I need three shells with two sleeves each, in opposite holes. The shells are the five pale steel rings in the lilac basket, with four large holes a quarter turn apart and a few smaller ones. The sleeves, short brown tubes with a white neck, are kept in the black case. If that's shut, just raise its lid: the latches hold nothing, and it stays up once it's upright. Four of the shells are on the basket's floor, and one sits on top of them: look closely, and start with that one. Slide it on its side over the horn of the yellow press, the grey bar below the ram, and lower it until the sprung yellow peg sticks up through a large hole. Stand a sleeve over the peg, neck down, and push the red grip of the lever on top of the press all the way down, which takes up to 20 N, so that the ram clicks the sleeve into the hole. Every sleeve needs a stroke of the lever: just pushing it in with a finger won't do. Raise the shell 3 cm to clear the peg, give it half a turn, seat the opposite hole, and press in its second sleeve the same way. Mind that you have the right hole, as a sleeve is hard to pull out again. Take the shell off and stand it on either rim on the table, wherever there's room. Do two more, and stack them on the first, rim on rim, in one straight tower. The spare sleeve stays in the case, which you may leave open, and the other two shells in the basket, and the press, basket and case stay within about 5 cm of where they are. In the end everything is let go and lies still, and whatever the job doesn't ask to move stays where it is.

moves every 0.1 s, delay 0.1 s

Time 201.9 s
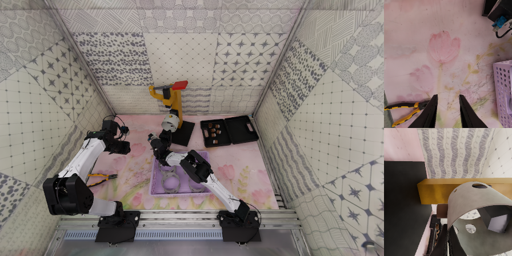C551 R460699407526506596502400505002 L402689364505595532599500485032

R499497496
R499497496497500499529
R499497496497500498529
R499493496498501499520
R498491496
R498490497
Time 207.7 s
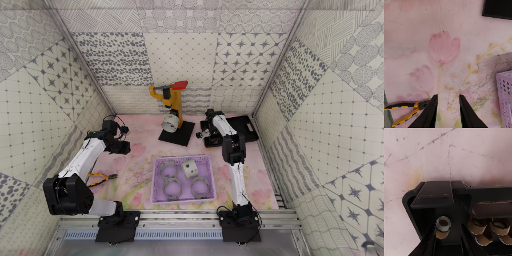C551 R535716400508600503488498599035 L402689364505595532599500485032

R498462539518499508500
R499463540518499508500
R498463539518499507500
R497463537518499507500
R496464534518499507500
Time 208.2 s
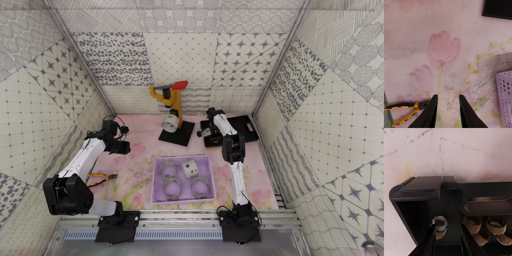C551 R536717403507600503488498599035 L402689364505595532599500485032

R496464532517500506500
R496464532517500507500
R496464532517500507500
R496466531517500506500
R496470525514500505500
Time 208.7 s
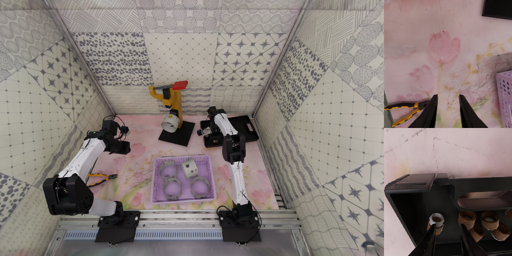C551 R537715405505600507488494599035 L402689364505595532599500485032

R495475517511499503500
R495478511508499502500
R497482506506500501500
R498488503503500501500
R499496500
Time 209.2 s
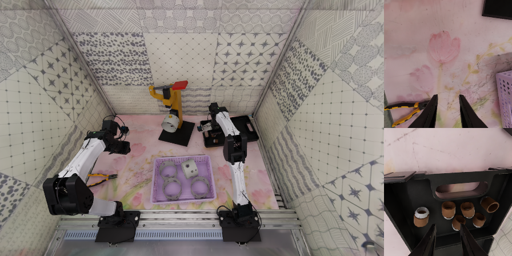C551 R536708411501598517488483598035 L402689364505595532599500485032

R499502499
R500505497
R500504497
R500505497
R500505497
R501504497
R501504497
R501504498
R500504498
R500504498
R500504499
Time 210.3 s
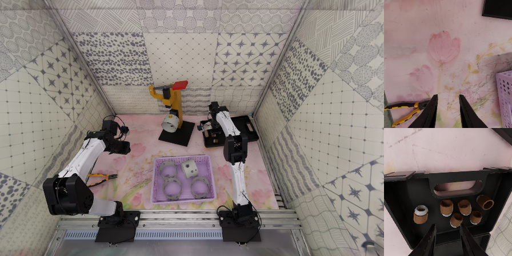C551 R536707411501598518488482598035 L402689364505595532599500485032

R500504500
R501503500
R499506506502500500500
R498509513505499500500
R499518511504499500500
R501524508501500500500
R501521505
R500518507
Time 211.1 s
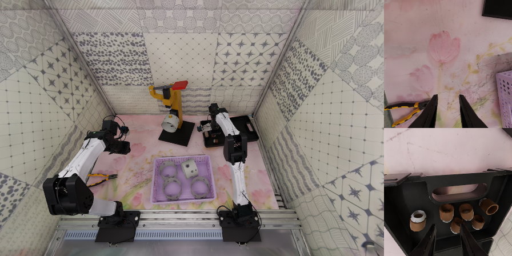C551 R535711412501598519488481597035 L402689364505595532599500485032

R500521506
R500520505
R501520505
R501520504499500500500
R501520503
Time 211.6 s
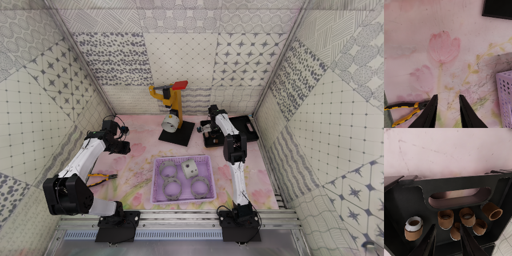C551 R535714412501598520488480597035 L402689364505595532599500485032

R501521503
R501520503
R501519502499500499500
R501517502
R501514502
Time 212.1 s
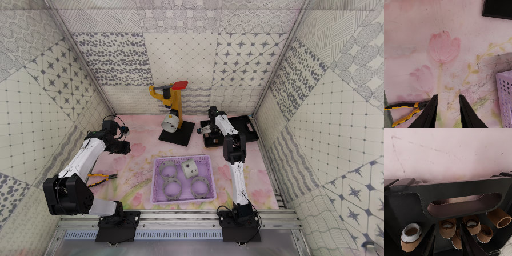C551 R535718412501598518488482598035 L402689364505595532599500485032

R501512502
R501510503
R501510503
R501510502
R501509502
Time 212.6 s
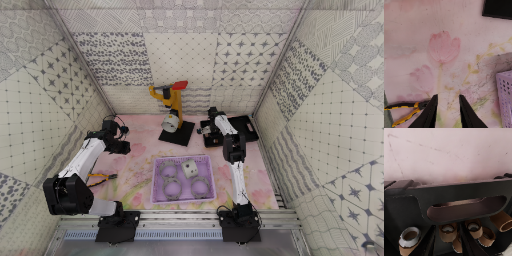C551 R535720413501598518488482598035 L402689364505595532599500485032

R502505501
R502502501
hold
hold
hold
R501500500500500500465
